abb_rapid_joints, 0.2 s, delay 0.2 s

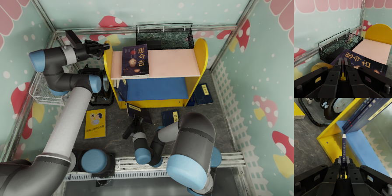R joints -116 -67 141 -216 -137 -22, 251 94 171, 90 15 -42, 43 -55 72, 7. L joints -187 -106 114 -164 -134 19, 466 212 553, 56 -77 -29, -81 -59 -1, 4. Camera -103 46 1075, 48 -3 -88, -4 -100 1
T_ROB_R: MoveAbsJ [-116.4,-66.9,140.9,-216.0,-137.2,-22.2], vmax, fine, tool0;
T_ROB_R: g_MoveTo 6.5;
T_ROB_L: MoveAbsJ [-186.7,-105.9,113.9,-163.8,-134.4,18.5], vmax, fine, tool0;
T_ROB_L: g_MoveTo 3.9;

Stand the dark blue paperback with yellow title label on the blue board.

T_ROB_R: MoveAbsJ [-110.9,-68.5,133.0,-220.8,-149.2,1.8], vmax, fine, tool0;
T_ROB_R: g_MoveTo 0.0;
T_ROB_L: MoveAbsJ [-186.7,-105.7,114.1,-163.1,-134.2,18.5], vmax, fine, tool0;
T_ROB_L: g_MoveTo 3.8;
